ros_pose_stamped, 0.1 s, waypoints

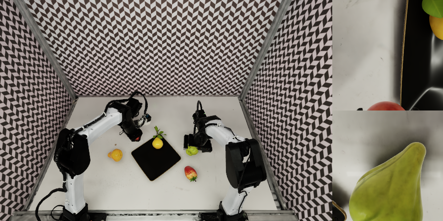R 312 -198 58, 1 18 -98, -8 -98 -18, 91. L 367 102 89, 6 -15 -99, -76 -64 5, 40. Camera -112 -58 886, 64 0 -77, 0 -100 0
right_pose: {position: {x: 0.3118, y: -0.1982, z: 0.0581}, orientation: {x: -0.995, y: 0.043, z: -0.001, w: 0.090}}
right_gripper: {position: 0.0911}
left_pose: {position: {x: 0.3671, y: 0.1025, z: 0.0886}, orientation: {x: 0.905, y: -0.418, z: 0.059, w: 0.053}}
left_gripper: {position: 0.0404}

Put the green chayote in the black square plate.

right_pose: {position: {x: 0.3150, y: -0.1927, z: 0.0348}, orientation: {x: -0.995, y: 0.049, z: 0.002, w: 0.086}}
right_gripper: {position: 0.0916}
left_pose: {position: {x: 0.3569, y: 0.0903, z: 0.0984}, orientation: {x: 0.945, y: -0.316, z: 0.079, w: 0.027}}
left_gripper: {position: 0.0000}
